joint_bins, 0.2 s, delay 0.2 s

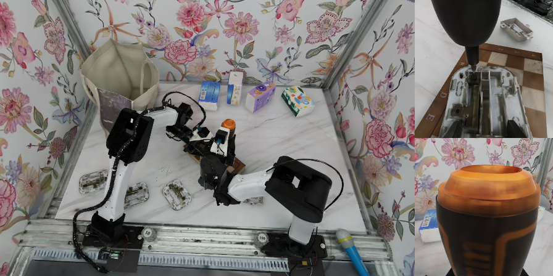R joints 63 103 43 62 83 -2, 305 -66 190, 94 -34 0, -34 -94 1, 40. L joints -24 134 94 -53 65 94, 324 -4 48, -39 -82 -43, -90 43 0, 42. Camera -150 -14 859, 55 2 -83, 4 -100 0

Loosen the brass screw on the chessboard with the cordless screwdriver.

128 129 130 128 128 128 0 128 128 128 128 128 128 82
